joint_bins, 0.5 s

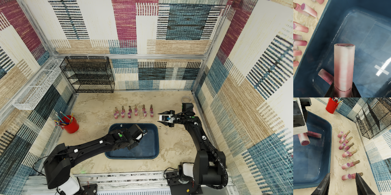R joints -9 72 51 -30 -61 -84, 310 -206 212, 44 82 -38, 82 -18 54, 43. L joints -61 98 72 -39 -17 13, 238 -23 109, 43 -20 -88, -86 -37 -34, 24. Camera -116 -48 911, 65 -10 -75, -14 -99 2

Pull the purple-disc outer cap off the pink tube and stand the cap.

155 107 104 173 106 157 119 108 81 77 163 91 145 0
